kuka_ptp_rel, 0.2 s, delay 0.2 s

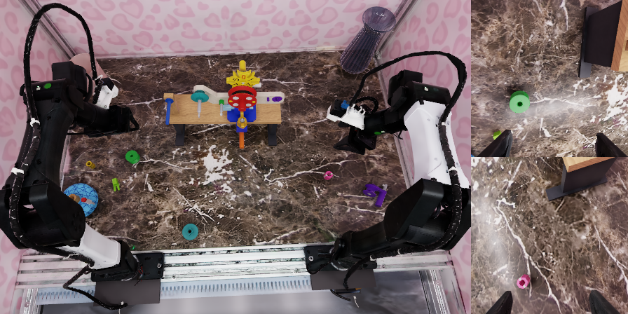R joints -16 95 84 -77 -30 -85, 315 -305 172, 14 49 -86, 94 -34 -4, 69. L joints 8 101 91 -70 18 6, 366 296 166, 18 -29 -94, -4 -96 29, 73. Camera 5 -2 879, 34 -1 -94, -4 -100 0

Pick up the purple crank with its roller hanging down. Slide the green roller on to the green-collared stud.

R: PTP_REL {A1 -1.74, A2 -1.84, A3 -4.07, A4 2.06, A5 3.96, A6 -0.67}
R: GRIP(69.1)
L: PTP_REL {A1 -0.80, A2 0.99, A3 -2.68, A4 2.28, A5 -3.59, A6 1.52}
L: GRIP(72.8)
